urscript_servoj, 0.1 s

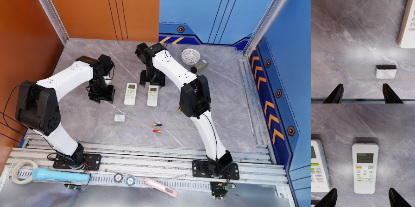R joints 40 138 133 -81 1 38, 377 -4 91, 8 1 -100, 1 -100 -1, 74. L joints -18 95 71 -67 1 -18, 270 215 93, -3 0 -100, 0 -100 0, 57. Camera -162 -40 842, 50 2 -86, 6 -100 1
servoj([0.6899, 2.4156, 2.3174, -1.4124, 0.0233, 0.6649]) # right
rq_move(51) # right
servoj([-0.3167, 1.6520, 1.2371, -1.1737, 0.0140, -0.3108]) # left
rq_move(96) # left

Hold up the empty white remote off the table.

servoj([0.6894, 2.4426, 2.3374, -1.4222, 0.0319, 0.6806]) # right
rq_move(49) # right
rq_move(99) # left
